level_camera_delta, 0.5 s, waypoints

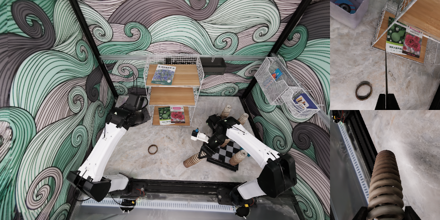R 181 730 259, -52 79 -32, 42 56 71, 43. L -125 598 420, 15 81 57, 92 -33 22, 3. Camera 897, -2 79 62, 100 2 0

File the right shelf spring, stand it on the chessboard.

R517491509522482492479 L451524544496493523497
